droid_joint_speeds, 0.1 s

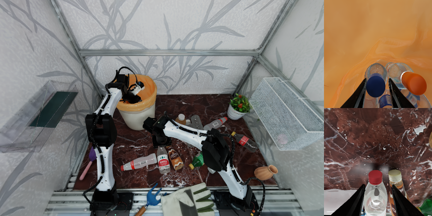R joints 55 133 113 -69 3 45, 273 58 54, 6 0 -100, 16 -99 1, 53. L joints -2 132 126 -56 22 36, 554 219 150, 42 -39 -82, -69 -72 -1, 44. Camera -49 59 795, 64 0 -77, -1 -100 0

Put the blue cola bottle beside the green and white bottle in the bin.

[0.00, 0.07, -0.13, 0.24, 0.00, 0.00, 0.43, 0.02, -0.20, -0.03, -0.16, -0.06, -0.08, 0.52]
